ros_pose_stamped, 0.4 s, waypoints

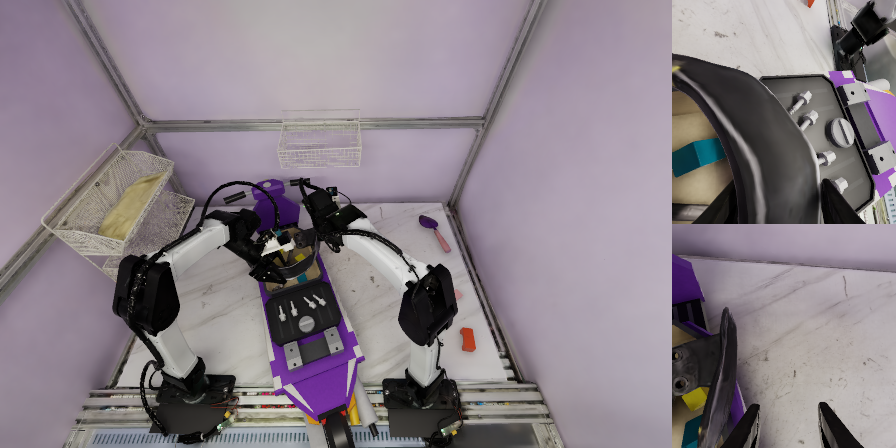R 397 -74 227, 66 -5 -75, 4 -99 11, 40. L 268 79 166, -25 -74 -62, -92 -3 39, 50. Camera -142 -89 869, 65 2 -76, 2 -100 -1
right_pose: {position: {x: 0.3974, y: -0.0741, z: 0.2270}, orientation: {x: 0.934, y: 0.038, z: 0.353, w: 0.042}}
right_gripper: {position: 0.0401}
left_pose: {position: {x: 0.2681, y: 0.0786, z: 0.1665}, orientation: {x: 0.700, y: -0.567, z: 0.154, w: 0.406}}
left_gripper: {position: 0.0504}

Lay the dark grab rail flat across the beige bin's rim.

right_pose: {position: {x: 0.3974, y: -0.0741, z: 0.2270}, orientation: {x: 0.934, y: 0.038, z: 0.352, w: 0.042}}
right_gripper: {position: 0.0402}
left_pose: {position: {x: 0.2684, y: 0.0767, z: 0.1417}, orientation: {x: 0.700, y: -0.613, z: 0.202, w: 0.305}}
left_gripper: {position: 0.0321}
